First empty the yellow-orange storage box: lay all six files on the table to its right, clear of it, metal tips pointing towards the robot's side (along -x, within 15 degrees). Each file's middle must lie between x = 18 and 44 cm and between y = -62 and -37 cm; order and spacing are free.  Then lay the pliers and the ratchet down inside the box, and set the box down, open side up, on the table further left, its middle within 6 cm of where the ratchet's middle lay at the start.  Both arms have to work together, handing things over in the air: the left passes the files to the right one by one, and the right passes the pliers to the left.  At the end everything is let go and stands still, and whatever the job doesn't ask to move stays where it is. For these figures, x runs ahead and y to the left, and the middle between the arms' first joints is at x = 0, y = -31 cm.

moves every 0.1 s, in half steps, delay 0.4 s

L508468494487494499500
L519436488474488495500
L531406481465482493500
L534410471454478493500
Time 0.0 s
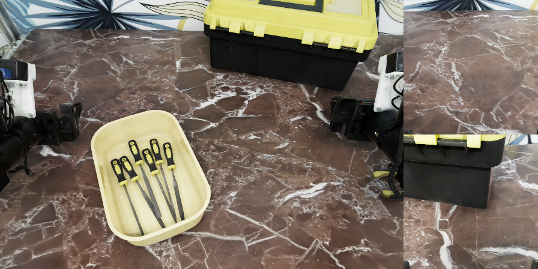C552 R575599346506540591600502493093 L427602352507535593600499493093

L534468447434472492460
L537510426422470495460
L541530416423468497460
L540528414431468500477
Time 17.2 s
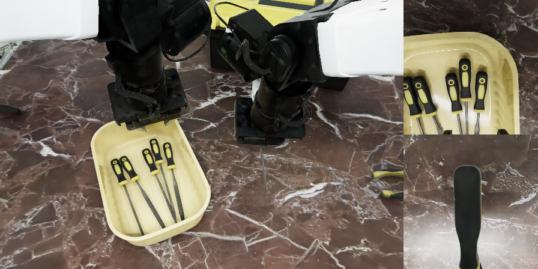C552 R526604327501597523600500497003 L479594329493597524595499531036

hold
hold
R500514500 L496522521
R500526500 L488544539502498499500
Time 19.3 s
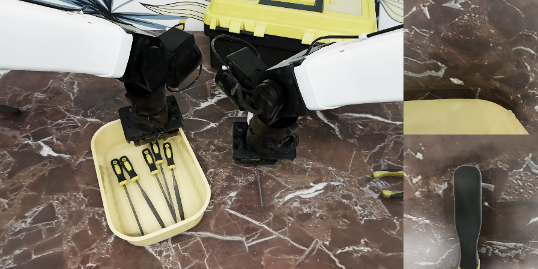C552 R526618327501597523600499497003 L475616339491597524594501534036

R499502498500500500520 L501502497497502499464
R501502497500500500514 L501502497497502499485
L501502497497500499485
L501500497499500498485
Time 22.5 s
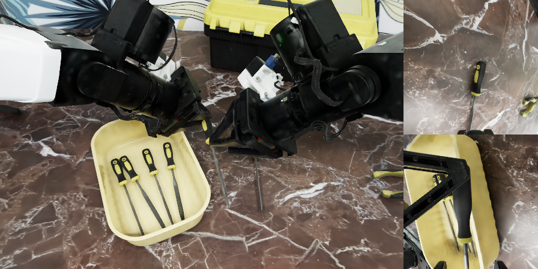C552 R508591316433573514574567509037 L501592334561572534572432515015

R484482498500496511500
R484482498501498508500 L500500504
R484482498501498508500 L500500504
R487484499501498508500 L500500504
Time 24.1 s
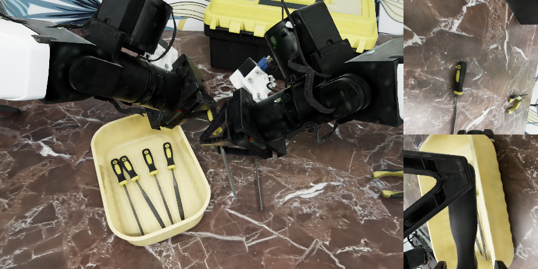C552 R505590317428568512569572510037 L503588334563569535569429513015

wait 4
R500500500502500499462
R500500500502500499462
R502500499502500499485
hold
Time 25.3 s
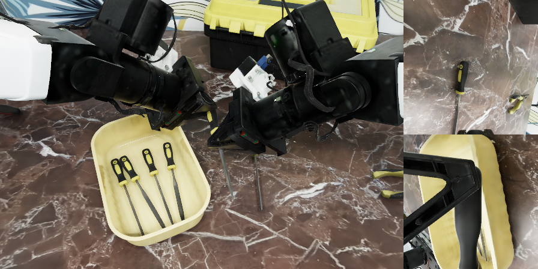C552 R505590317428568512569571510003 L503589334563569535570430513015

L500500500502500499508
hold
R500506500
R500508500
R502508499 L497502499
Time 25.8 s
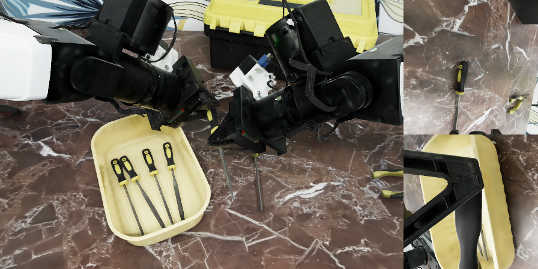C552 R505589317428568513569572511003 L503588334563569535570429513025

R521522509497502488498 L474490485497498508511
R542536517500504478498 L450478473493496514511
R544538517499504477498 L447474470493496516506
R551538518500506468498 L445482471493492525500
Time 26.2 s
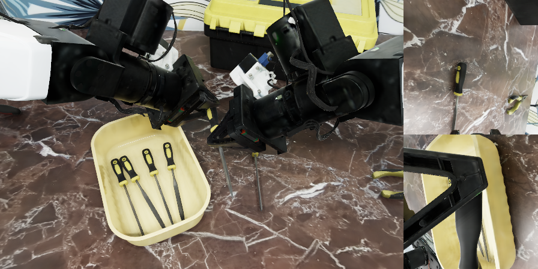C552 R505589317427568513569572511003 L503588335564568536569429512025

R553536517498506460498 L445502477488488535500
R559534521500508452498 L444516480486484545500
R562532524501508450498 L441518479485482547500
R569536521499510446498 L442526474483480553500
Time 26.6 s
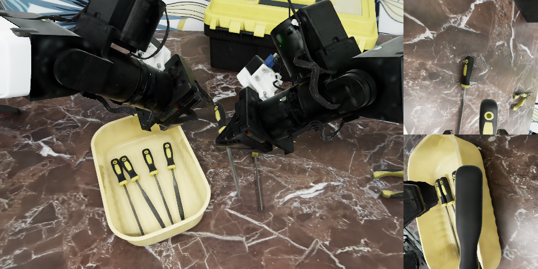C552 R510593318434573516575566509003 L498586331559573535573434515035

R570538519499510444498 L435536475479478554500
R572538518498510442498 L433538474478476557500
R570534517499508444498 L431534474479476554500
R557526511500506457498 L443524476483480542500
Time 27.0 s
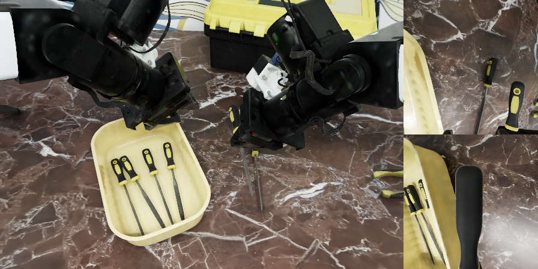C552 R516596321451585520587549506003 L492586329541584535584450522035

R549522508499504461498 L447518476486482538500
R544518506498504464498 L450514479488484533500
R538518508497502467498 L457512481490484532500
R535516507496502469498 L460512482489486531500
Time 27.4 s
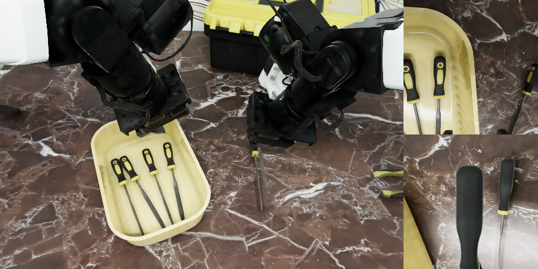C552 R525600324473594523596528501003 L486591327518594530591472532035

R528512504497500477498 L468506485492488523500
R525510503497500477498 L469504487491488521500
R525510503497500477498 L469504487493488520500
R526512505497502477498 L471504486492488523500
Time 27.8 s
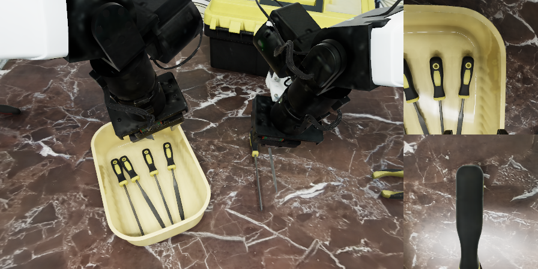C552 R529602326486596524599515499003 L482593325505596527592485537035

R526512505497502477498 L470506484492488523500
R523508503496500480498 L472504485493490520500
R516506502496500484498 L475500487493492516500
R511504500495500489498 L478498489495492513500
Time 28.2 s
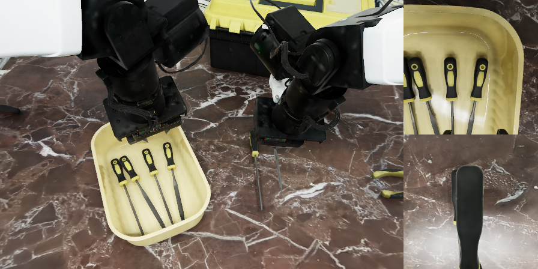C552 R532603326493597525600508497003 L480594325498597525591492540035

R510504498495498489498 L481496491496494510500
R508504499494498492498 L483498490496494510500
R507504497494498492498 L483498490496494510500
R507504497495498493498 L486498493497496508500
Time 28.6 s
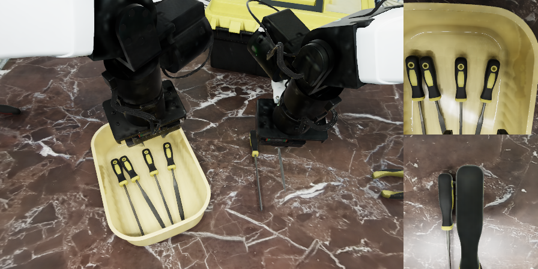C552 R533603327497597525600503497003 L478595324493597524591496542035

R507504495498500494498 L491500493498496505500
R504502498 L494500496
hold
hold
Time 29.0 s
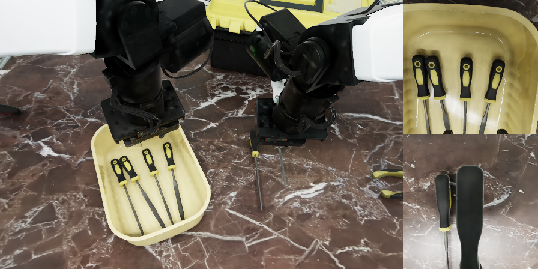C552 R534604327500597524600501497003 L477594323490597522590499543035

hold
hold
R498512501 L494524518500504500500
R498526501 L486548534500508500500
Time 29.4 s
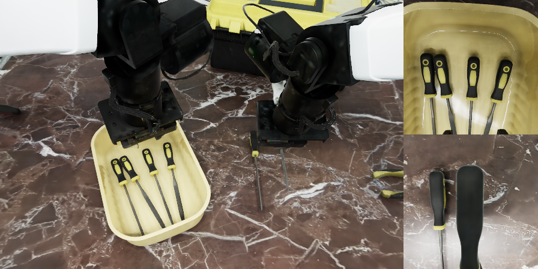C552 R535604327502597523600499497003 L476594323488597522590501545035

R498536501 L481564543500510500500
R501548497 L477582540500510500500
R502556495 L487588536501512497500
R501546497 L496572528503512497500
R500544500 L502564521502510495500
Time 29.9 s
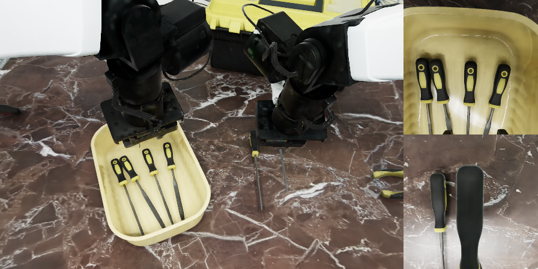C552 R534606327501597524600499497003 L475599326488597522590502544035

R499542503 L504556516504506494500
R500540500 L504546509502506495500
R501534497 L500538506
R501522497 L500522506
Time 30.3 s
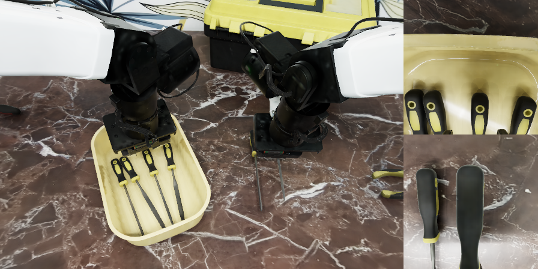C552 R534612327502597523600499497003 L472611329487597521591503541035

R501514497 L498514505
R503512497 L496512502
R504514494 L493514499
R505514491 L492514497
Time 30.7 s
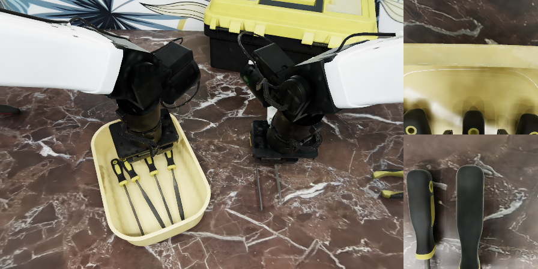C552 R534616327502597523600499497003 L473615330488597523592502540035

R506512493 L492514497
R503508497 L494512496
L499506498
R500502500498500501520 L504504498499500498464
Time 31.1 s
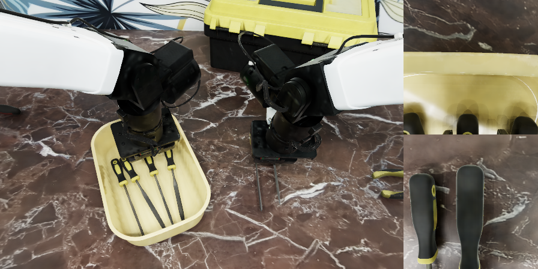C552 R534617327501597524600499497003 L473616331489597524592501540035

R500500500498500501520 L502502499499500498464
R502500499498500501514 L501502497500500500485
L499502498500500500485
L499502498498500501485
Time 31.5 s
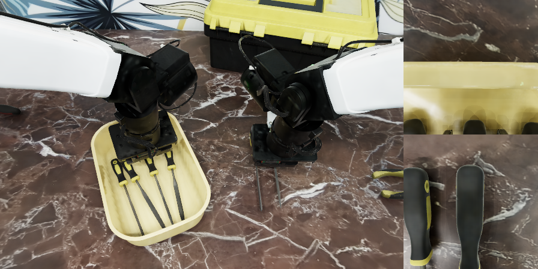C552 R534618327501597524600499497008 L473617331489597523592501539016

hold
R497464497 L499456498
R497428497 L499412498
R484396493499496513516 L508370499502500495490
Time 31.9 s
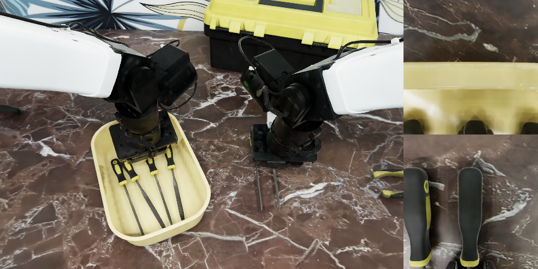C552 R534618327502597524600499497022 L473617331490597523592501539016

R472374490502494525516 L519340503507502486490
R465386478501490534509 L534358499510506472490
R459408469498488538500 L544388493511510463490
R456430466495486541500 L555430491511514459490
R452436468496486543500 L565450495513516453490
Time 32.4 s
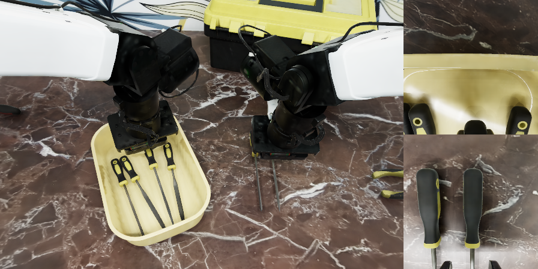C552 R533608327498597523600503498037 L474605332491597522592499538016

R451434470497486545500 L574462500515516448490
R448434469497486546500 L580460506520516444490
R448436469498486548500 L588454514523516441490
R448438469498486548500 L592446518527518439490
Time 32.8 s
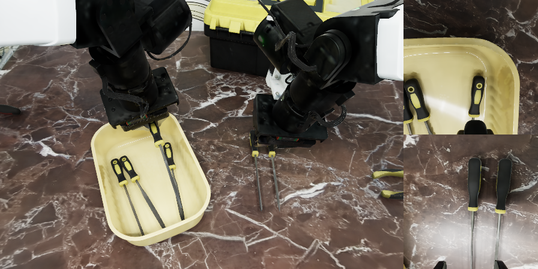C552 R527597323480596521598520503038 L480595330509596525592483535016

R446444473500486548500 L595440521528518437490
R441446477501488549500 L595438520528518437490
R436464485500490548500 L586434519528514441490
R436476492501494545500 L575432519524512449490
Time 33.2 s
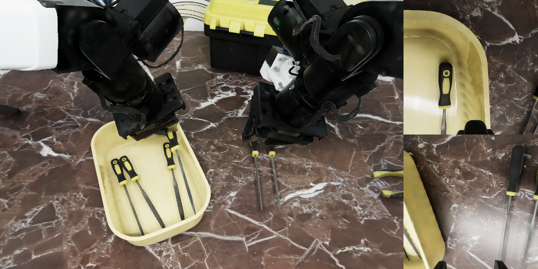C552 R521590319460590517591540507038 L488596329531591527588462528016

R439482499502496540500 L564430519523508456490
R453480502504496531500 L550430516520506464490
R457480507504496526500 L538438513517504473490
R464488506505498522500 L528442510513502479490
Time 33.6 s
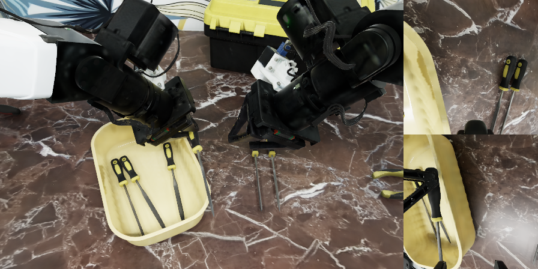C552 R515588316443581513582556509038 L497597330551581530579443520016

R467498503501498519500 L523446508512502482490
R468502502501498517500 L520448507511502485490
R469500504502498514500 L519450505511500485490
R471498503502498514500 L515456505510500487490
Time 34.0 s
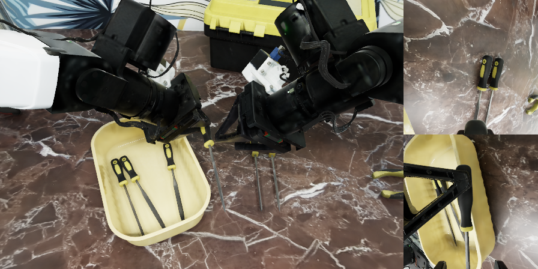C552 R510588316435575513576565510038 L501595332558575532574435516016

R473496502502498514500 L512468504507500491490
R477494501503498512500 L507486501
R481492501502498510500
R485490500502498510500
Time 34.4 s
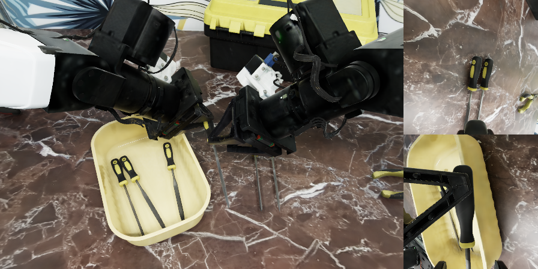C552 R508590317432572513573567509038 L502590332562570534571431514016

R487490499501498508500
R488490498501496508500
R488490498501496508500
R490492497502498506500
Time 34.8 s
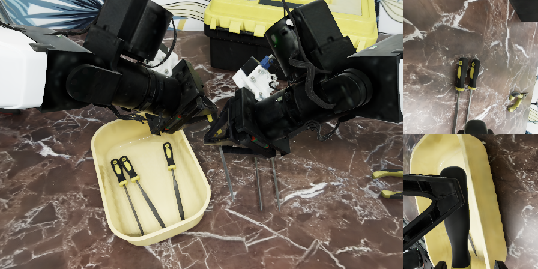C552 R506591317430571513572569509038 L503588332564568535569429513016

R493496499
R497498497
hold
hold
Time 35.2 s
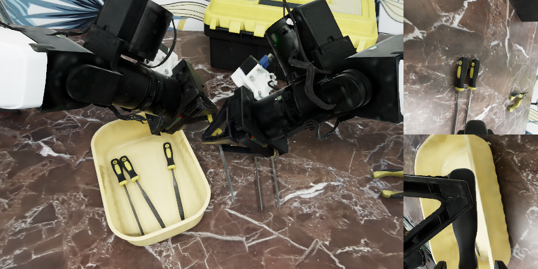C552 R505590317429569513570571510038 L503588332564568535569429513016

hold
hold
hold
hold
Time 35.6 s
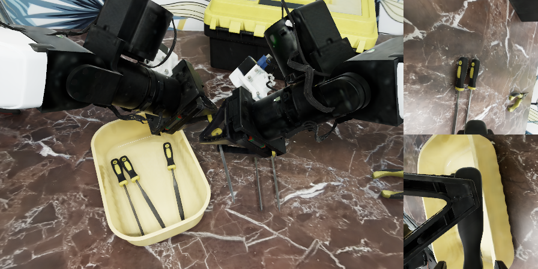C552 R505590317428568513569571510038 L503588332564568535569429513016

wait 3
R501496502500500500462
R501496502500500500462
R501496502500500500485
R498494501
R498494501
R498494501
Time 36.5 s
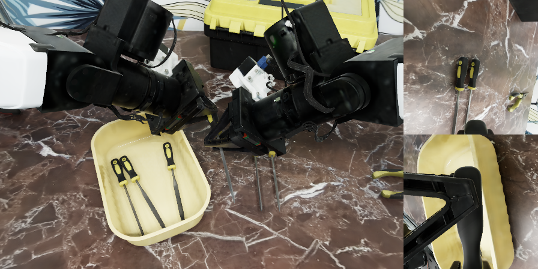C552 R505590317429569513570571510003 L503588332564569535569429513016

R498494501 L499500503500500500514
R498494501 L499500503500500500510
R498494501 L499500503500500500508
R501496502
R499496503
R499496503
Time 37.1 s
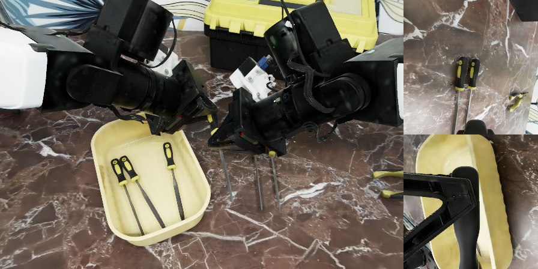C552 R505590317428569513570571510003 L503588332564569535569429513026

R500496504
R526514511503502490498 L478488488497500510511
R551530520502504480498 L457474474496500517511
R551532518502504480498 L457474474498500516506
R560534521504506468498 L454482473497500525500
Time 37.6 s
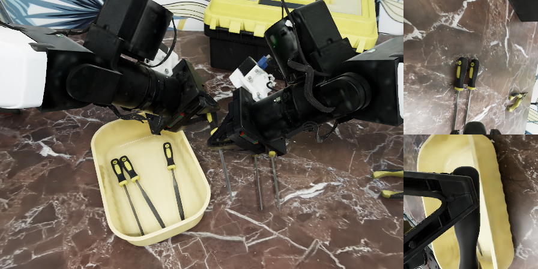C552 R505590317428568512569571510003 L503588332564568536569429513025

R563538517505506459498 L456500477496498536500
R575540519504508451498 L454518478493496546500
R586546521503510445498 L453530474492496553500
R592552518502510441498 L451546470487496557483
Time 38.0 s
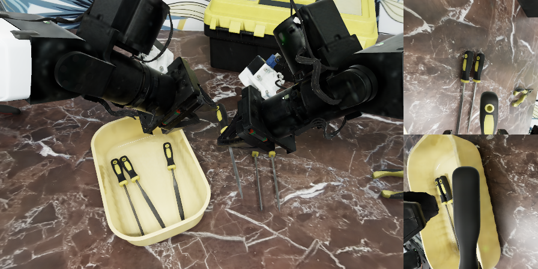C552 R510592318433573514574567508003 L500585329560573533573433513036

R593558516499510440498 L447552470486496562483
R597560514498512438498 L443550472486496562491
R595558515496512439498 L443542472488496559500
R575546510497508451498 L449532476491496547500
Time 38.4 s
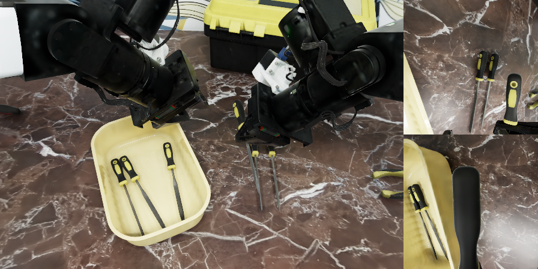C552 R519593322449584520586551507003 L497585328545583533584449515028

R569540510499506455498 L450528477491496542500
R566538508498506460498 L452524479493496540500
R562536509497506462498 L457522481494496537500
R558534509496506465498 L462522481494496533500
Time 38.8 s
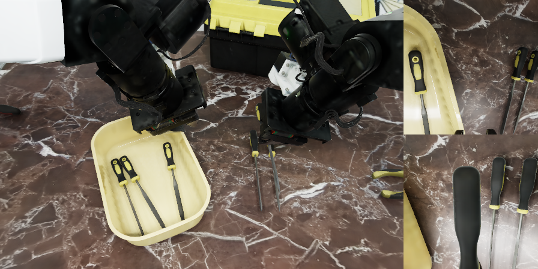C552 R529597324470593522595530503003 L493590325523593528594471518019

R545530505497504471498 L465516484495494526500
R541526505498504473498 L467514488497494523500
R540526503496504476498 L469512489496494521500
R540528503496504476498 L471512486497494523500
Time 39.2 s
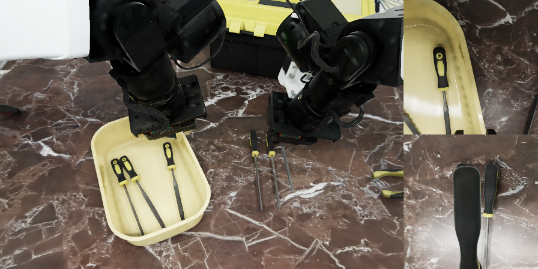C552 R534600325483596524598517500003 L490592324510596526597484518019

R540528503496502476498 L471514486495494524500
R543528504496502474498 L470512484495494524500
R538526502495502476498 L471510486496494521500
R530524500496502480498 L471508488498496516500
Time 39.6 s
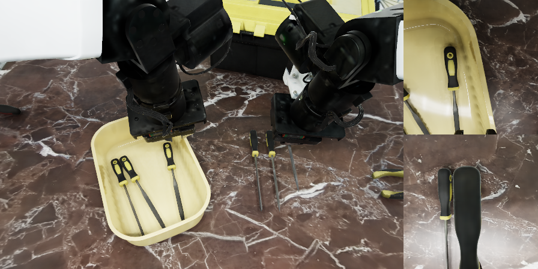C552 R537600326489596525599511499003 L489593323504596526598490519019

R526522500496502484498 L476508488497496514500
R523520499496502484498 L477506490498496512500
R523520497495500487498 L478506489498496512500
R523520497495500487498 L478506489498496512500
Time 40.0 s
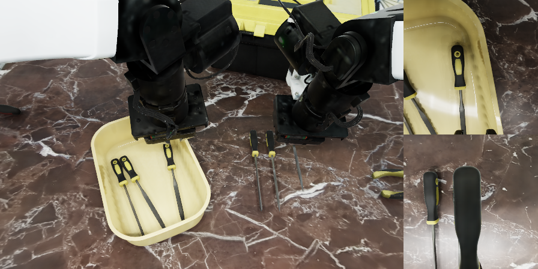C552 R539601326495597525600506498003 L488594323499597525598496519019

R518518497495500489498 L481506491497496510500
R514512497496500491498 L486506493499498507500
R507508497 L490506496
R503504497 L494506496
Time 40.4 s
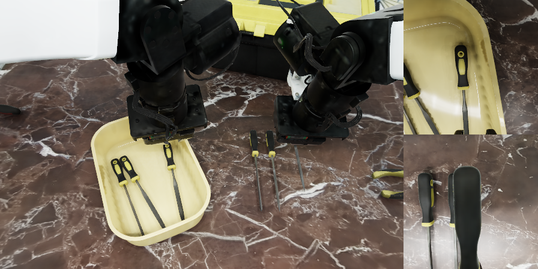C552 R541602327497597524600503498003 L487594322497597525598498520019

L496506495
L497506497
L499502498
hold
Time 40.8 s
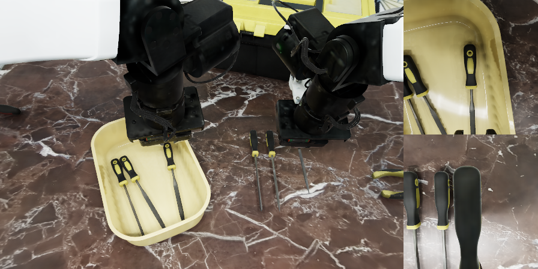C552 R542604326501597523600499498003 L485594322494597525598500521019

hold
R500516500 L502530495500498500500
R500530500 L504558490499496498500
R500538500 L508570488499494498500
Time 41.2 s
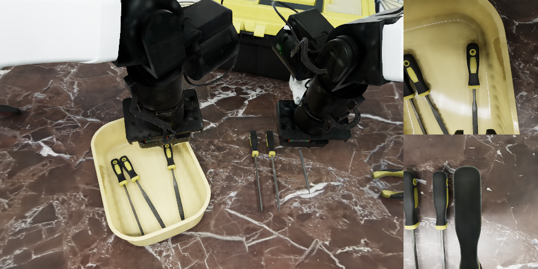C552 R542604326501597523600499498003 L485595321494597524598501521019

R499548498 L514574497502494495500
R498550501 L519576505506494493500
R497540503 L519556509506496493500
R496536506 L518546512506498493500
R496536506506500504498 L519536516507498491500
